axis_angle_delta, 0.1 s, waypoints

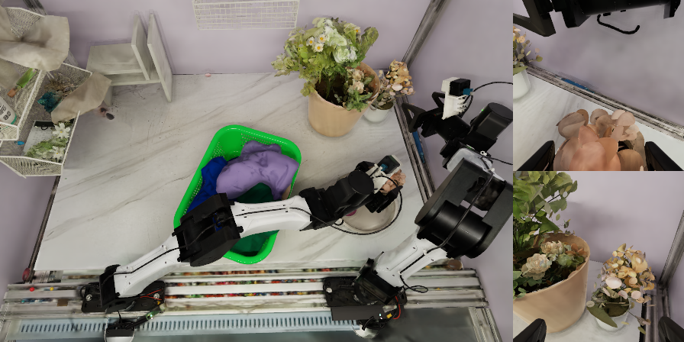R 435 -472 222, 92 34 -18, 35 -94 -1, 91. L 249 -368 152, 49 -84 -23, -86 -50 1, 69. Camera -99 -29 859, 47 -1 -88, -2 -100 0

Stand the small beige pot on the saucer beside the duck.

right position: 0.0 0.1 0.1; rotation: -0.05 -0.82 0.57 0.1; gripper: 9.1
left position: -0.1 0.1 -3.6; rotation: 0.95 0.31 0.01 3.1; gripper: 6.2
